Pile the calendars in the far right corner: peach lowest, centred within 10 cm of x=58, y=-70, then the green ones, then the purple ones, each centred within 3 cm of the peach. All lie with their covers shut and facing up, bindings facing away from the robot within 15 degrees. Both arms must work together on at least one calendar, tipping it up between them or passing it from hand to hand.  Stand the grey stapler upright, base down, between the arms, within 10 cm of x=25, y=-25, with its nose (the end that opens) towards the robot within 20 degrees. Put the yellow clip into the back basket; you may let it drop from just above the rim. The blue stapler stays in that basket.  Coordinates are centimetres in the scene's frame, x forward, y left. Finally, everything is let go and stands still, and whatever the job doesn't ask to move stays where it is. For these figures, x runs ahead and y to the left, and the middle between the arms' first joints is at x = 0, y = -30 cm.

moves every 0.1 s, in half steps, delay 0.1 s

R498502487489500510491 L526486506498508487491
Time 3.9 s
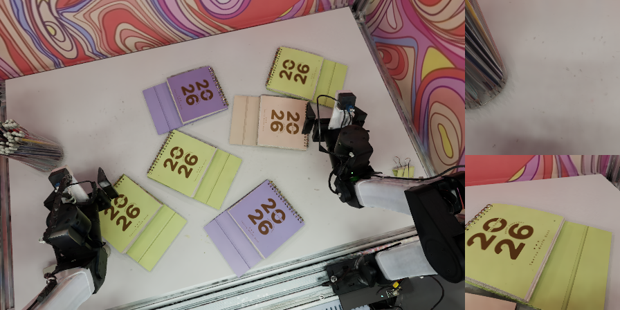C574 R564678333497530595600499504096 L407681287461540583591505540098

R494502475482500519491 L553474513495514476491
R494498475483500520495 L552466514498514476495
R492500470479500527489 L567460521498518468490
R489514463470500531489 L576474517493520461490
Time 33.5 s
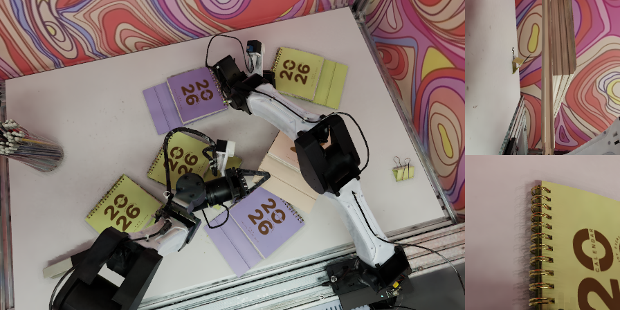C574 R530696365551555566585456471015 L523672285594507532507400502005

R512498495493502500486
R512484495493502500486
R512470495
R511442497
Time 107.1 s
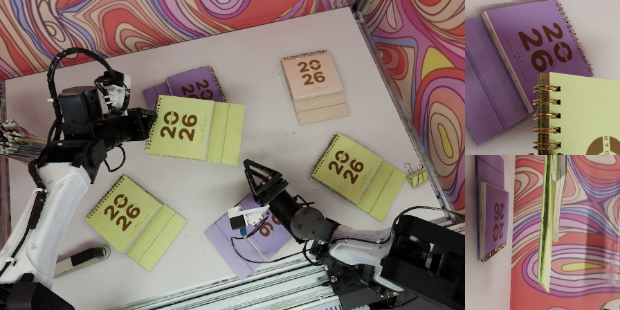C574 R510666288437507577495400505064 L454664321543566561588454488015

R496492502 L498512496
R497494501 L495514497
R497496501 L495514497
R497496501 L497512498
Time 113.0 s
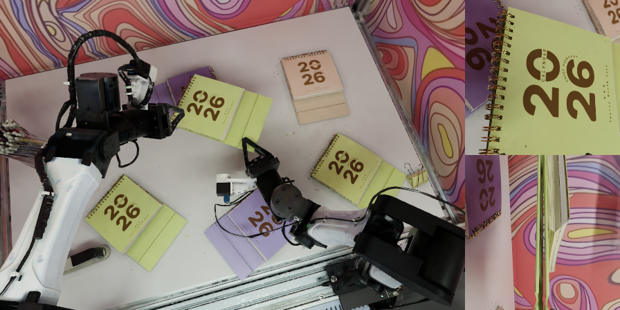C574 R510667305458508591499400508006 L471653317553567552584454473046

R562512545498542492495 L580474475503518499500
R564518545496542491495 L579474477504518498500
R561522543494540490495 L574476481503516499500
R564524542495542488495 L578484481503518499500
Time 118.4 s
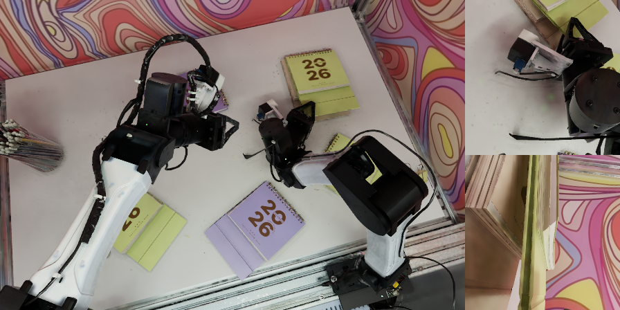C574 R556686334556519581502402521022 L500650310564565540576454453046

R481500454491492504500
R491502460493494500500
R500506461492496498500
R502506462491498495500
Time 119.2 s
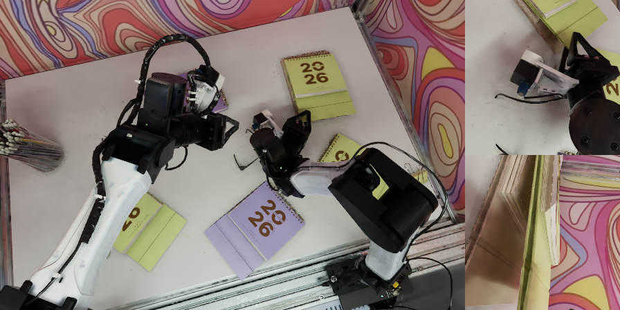C574 R552685327553522582505403524027 L500650310564565540576454453046

R504500465494498494500
R506500471494498494500
R507500476496500495500
R507500481496500495500
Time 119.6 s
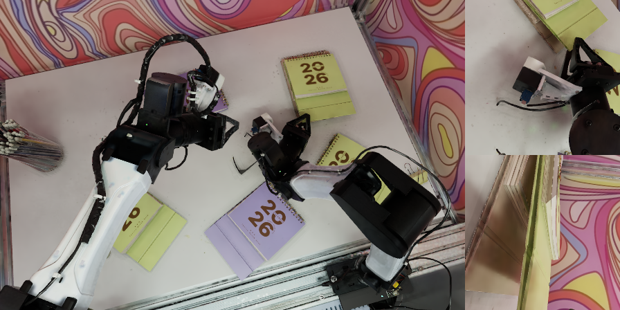C574 R551685325552523582504403524027 L500650310564565540576454453046

R506500482496498495500
R505500484496498495500
R503498483496498495500
R504498486496498495500
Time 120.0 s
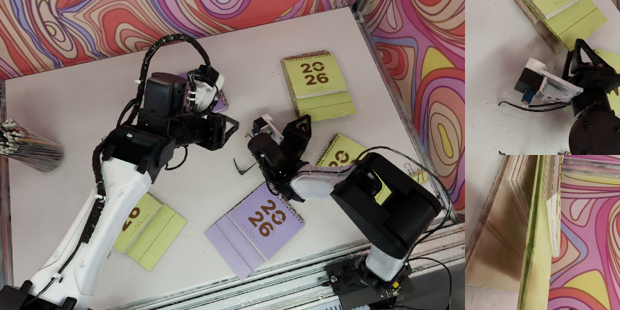C574 R552685324553523582504403524027 L500650310564565540576454453046

R503498490
R503502495
R501504498
R500504500
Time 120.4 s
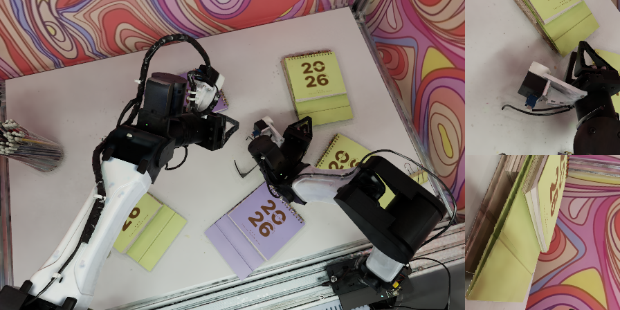C574 R552684323553523582503403525027 L500650310564565540576454453046

R500504500
R500504500
R500504500
R500504500
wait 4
R493496480497500501505
R490490457497500501505
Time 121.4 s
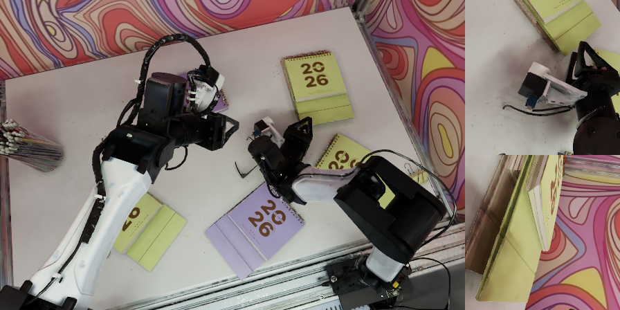C574 R552685322553523582502403525028 L500650310564565540576454453046

R489482440500500500505
R493474433
R518456450498494508510
R538438467490484513509
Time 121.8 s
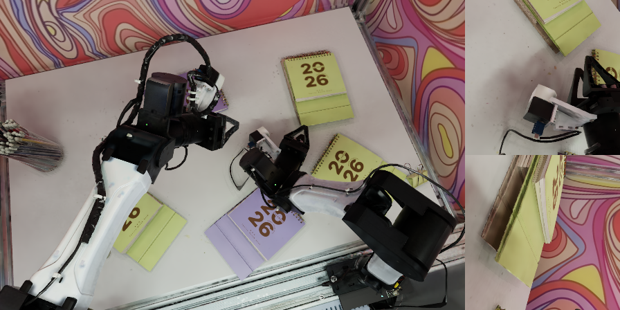C574 R548682314549525583502404527035 L500650310564565540576454453046

R534446485492486514505
R523444504492478514508
R516456512487466514508
R527456509488460512510 L525514496
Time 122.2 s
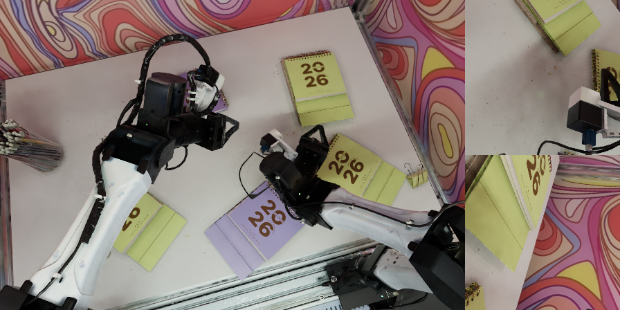C574 R555672310541531586508405530047 L500650310564565540576454453046

R520444514495456516507 L552526494
R499454518497458512500 L557532494
R497462517497456510505 L568550491
R501464514499452509505 L564560494497494505500
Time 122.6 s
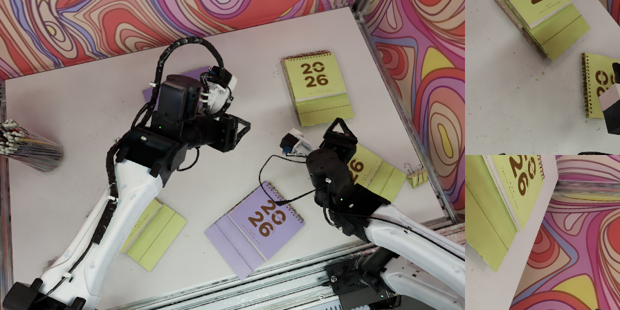C574 R562664311525536590511407534056 L508650309567563540574454450046

R501466510500458507500 L550558497497492505500
R499460509504456509500 L556556496499492506500
R495460509502452508500 L558554497500492504500
R498470503501456505500 L549550499500492504500
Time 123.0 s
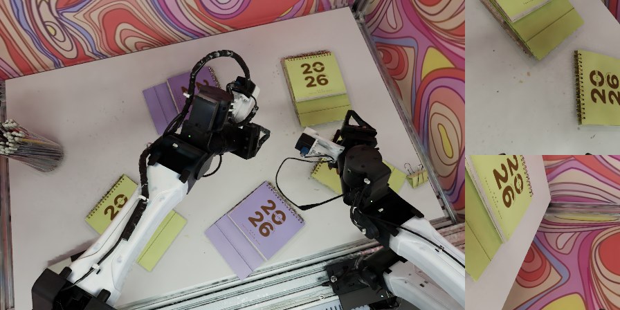C574 R567658313509535593512407534059 L519656307566564539574454450046

R498468499503454506500 L556554496500492504500
R495466497505448507500 L558556497500492504500
R495468497503452506500 L550550497500492504500
R492460490507450509500 L558550497502492504500
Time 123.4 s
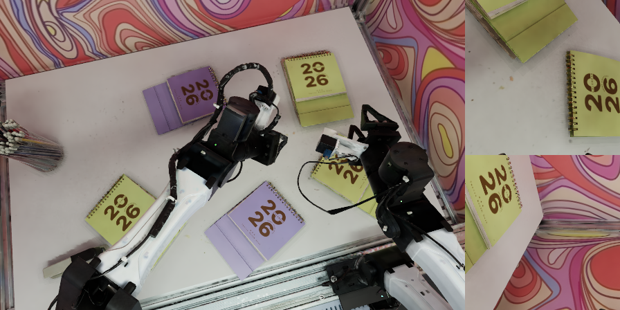C574 R574653313495534594512407534059 L529663305566564539574454450046

R488450488510446511500 L561544499503492502500
R488442488513452510500 L554534504506490501500
R491428483517450510500 L558534504507492500500
R487428479518450508500 L555530505507490500500
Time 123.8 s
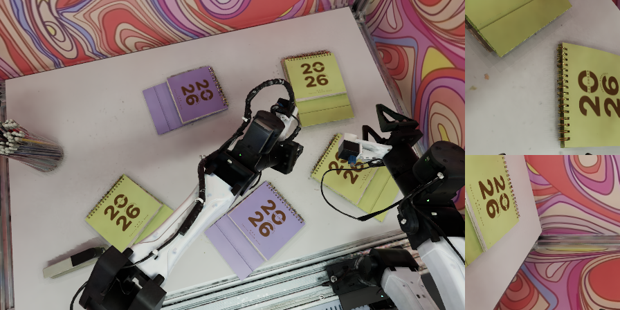C574 R578650312479532592512407535059 L540671303565565538574455450046

R492432474518452508500 L553526508507490500500
R482446480515460506500 L535518507505492499500
R478452478513462505500 L528514507505492499500
R483456481511466504500 L523512511505492499500
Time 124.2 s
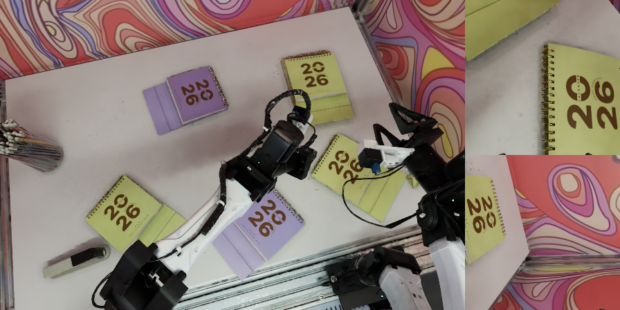C574 R580643309464525590511406531059 L548675302566564540574455450046

R492456482511472504500 L523516511506492501500
R495460485511476504500 L525520505503492502500
R490466485510476503500 L521518500503494502500
R493468489510478503500 L517516503503494502500
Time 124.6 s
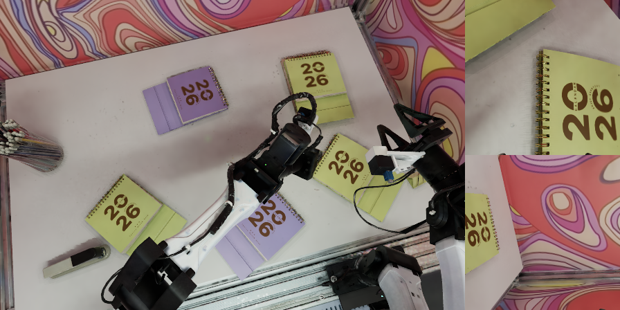C574 R581640307456521587511405529059 L552677302566563541574455450046

R494468490508480502500 L515512506504494500500
R497468489508482502500 L514514508504492500500
R497468489508484502500 L515514506503494502500
R495472493508486502500 L510512506503494502500
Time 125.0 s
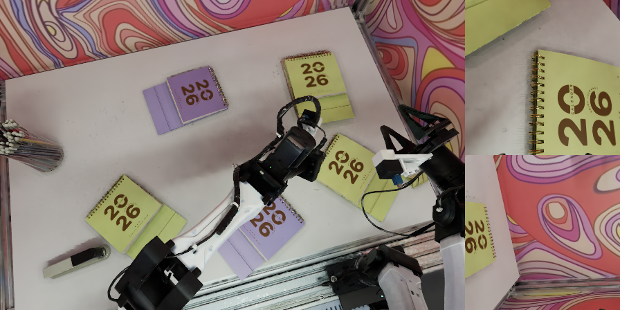C574 R582638306451518585512405527059 L554678302566562542574455450046

R491478495506488501500 L506508506502494501500
R492480498504490500500 L500508504502494501500
R497480498505492499500 L499508506501494503500
R497482498505492499500 L500508504502494504500
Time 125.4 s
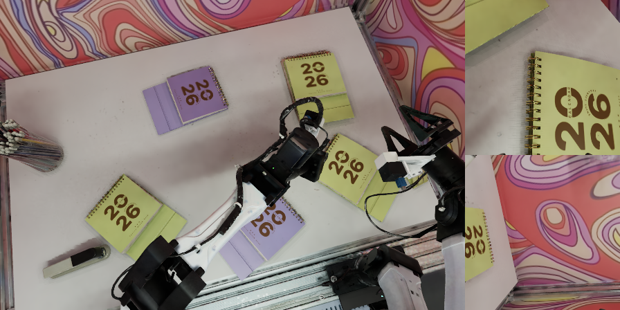C574 R581637305448517584512404527059 L556678302566562543574455450046

R497482501504494500500 L498508503502494504500
R497486501503494499500 L498508503
R498490499 L499508502
R498494499 L499508502
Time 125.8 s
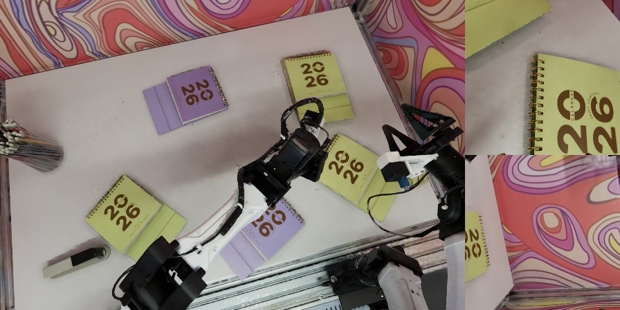C574 R581635305446516583511404526059 L555678302565562545575456451046

L500504500
hold
hold
hold
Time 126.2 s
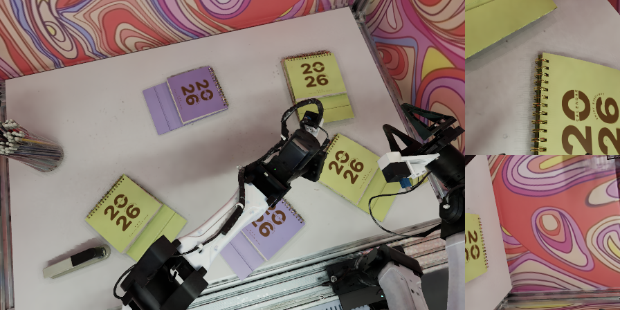C574 R581634305445516582511404525059 L555679303564562545576457452046

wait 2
L517512510498502499500
L536526519498504499500
L549540527498506499500
L546550520496506502500
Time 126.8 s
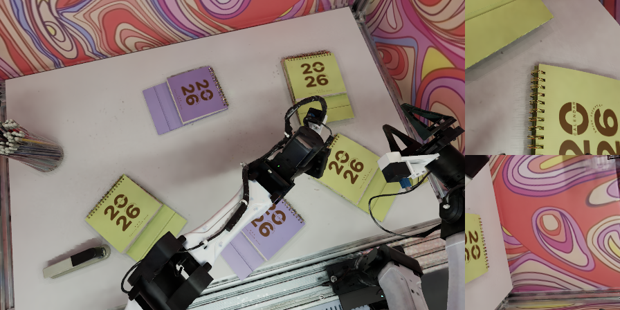C574 R581635305445516582511404526059 L559680306565560546575456451046

L528542507495506504500
L516540500495506504500
L508536498495504504500
L507536500
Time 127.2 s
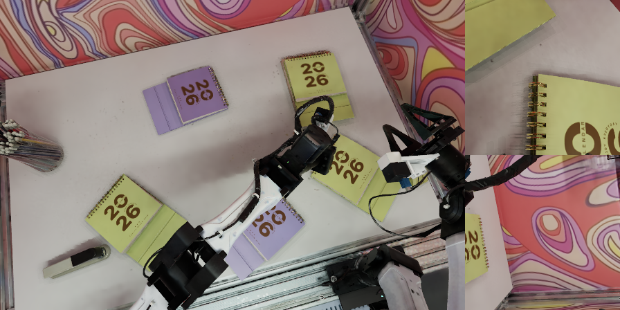C574 R581634305445516582511404526059 L564687309565561545575457450046

L506532497
L506530494
L506520494
L506514497
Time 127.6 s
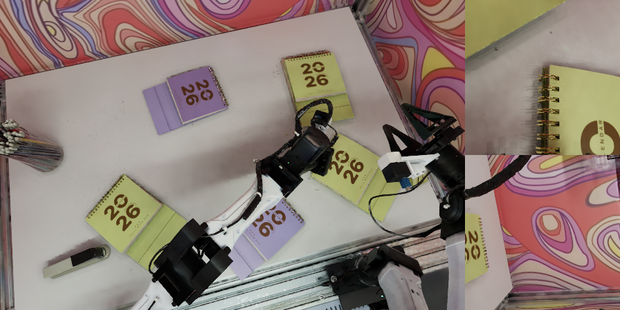C574 R581634305445516582511404526059 L564693309564563544576457451046

L505514499
L504520498
L503526495
L503524495
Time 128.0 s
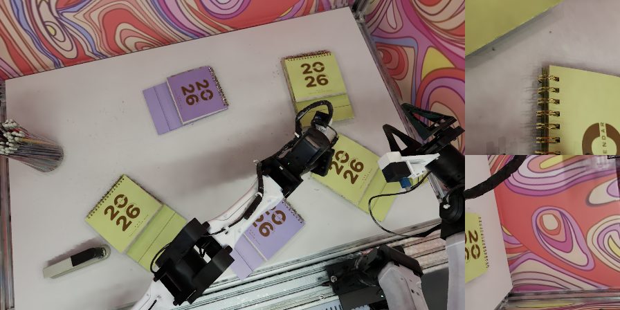C574 R581635305446516582511404526059 L565694309565562545575457450046

L501520494
L499518495
L497518494
L498518492
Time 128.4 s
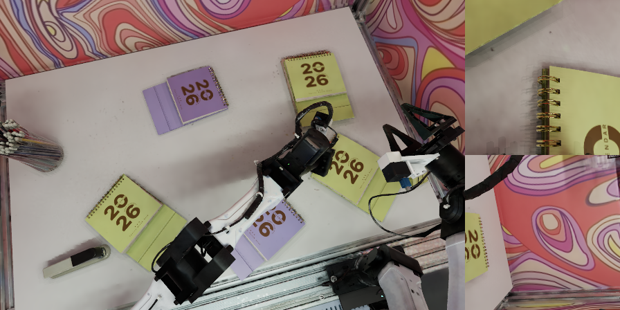C574 R581635305446516582511404526059 L566694309565561545575457450046

L498518492
L498518492
L498516492
L497516494
L497516494
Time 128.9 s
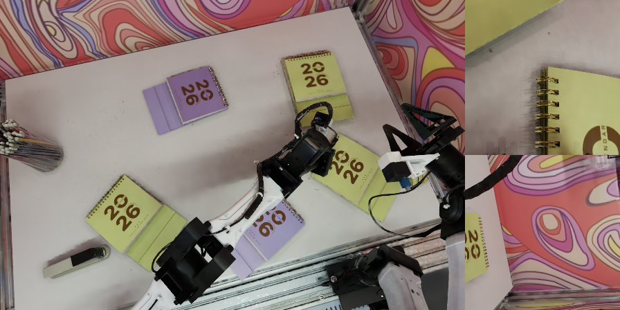C574 R581635305446516582511404526059 L566694309566561545575457449046

L497516494
L497516494
L497516494
L502514489
L508514486
L512514484496500502491
L516516481496500502491
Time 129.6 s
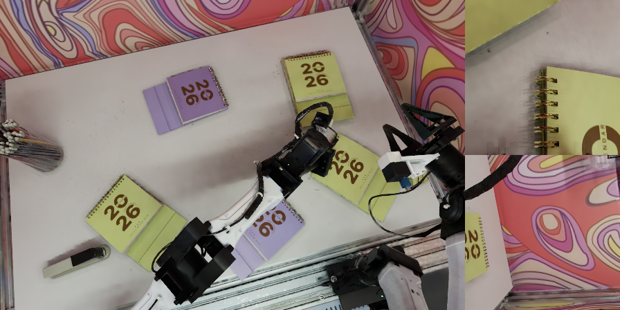C574 R581635305446516582511404526059 L566694309566561545574457449044

L517516480496500502488
L515516483496500502493
L511516485496500502490
L510516487495498504493
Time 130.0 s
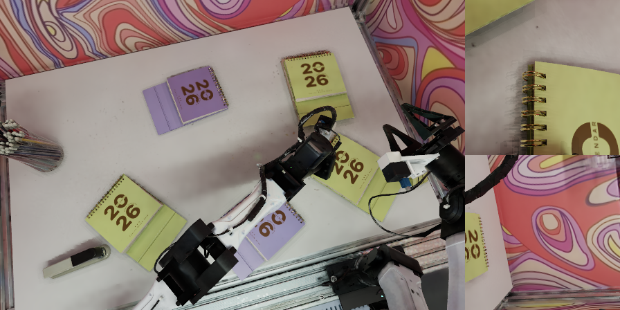C574 R581634305446516582511404526059 L568695307566560544574457448030

L507516488494498503490
L508516486494500503494
L508516486494500503489
L506516485495500504490
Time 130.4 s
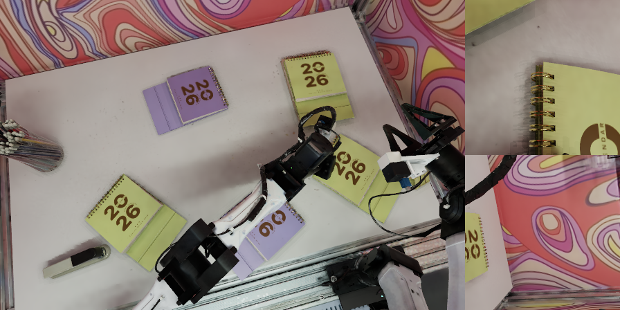C574 R581634305446516582511404526059 L568695308566560545574456449021

L506516485497500505491
L504516486499502506492
L503516488499502506493
L504516486499502506493
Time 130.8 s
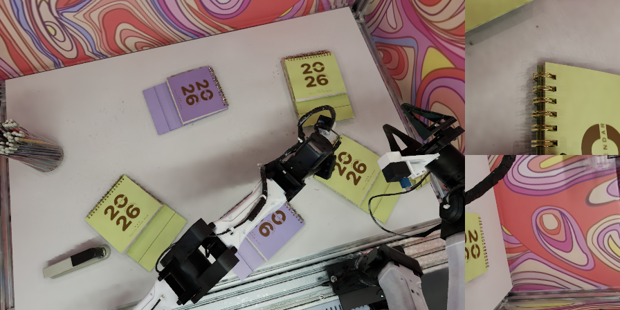C574 R581634305446516582511404526059 L569695307567560544574455450018

L503514488499502506483
L499512490499502506490
L498504492499502506490
L494498494499502506490
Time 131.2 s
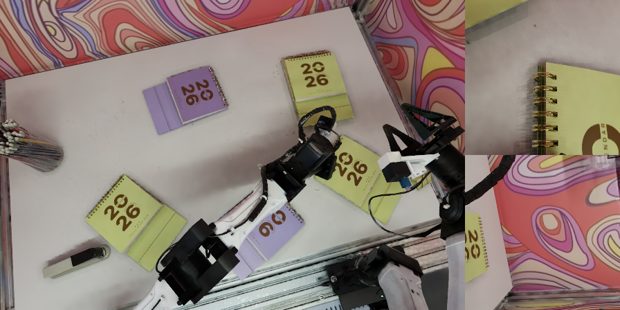C574 R581634305446516582511404526059 L569695307567560544573455450017

L494486494499502506490
L494476494499502506490
L496446495499502506490
L495416497
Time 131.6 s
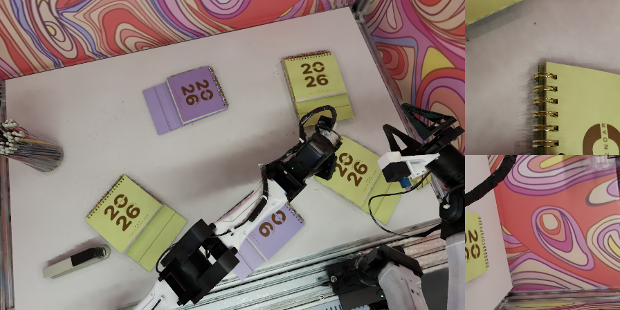C574 R581634305446516582511404526059 L569695307566561543574455450017

L496408500
L497382505505500499487
L497356512507500495487
L497360517510498492487
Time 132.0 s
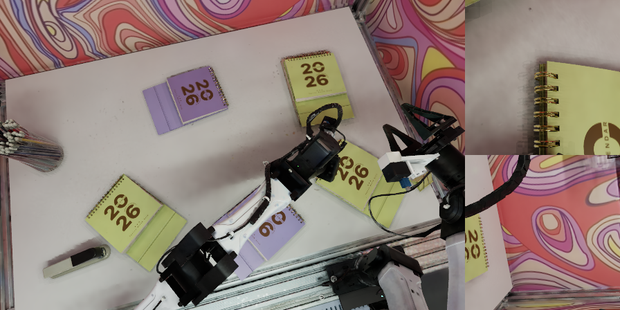C574 R581634305446516582511404526059 L568694304562568539576458451014

L499338522513498486490
L501348531516494481490
L502350536518494478490
L506360541520492474490
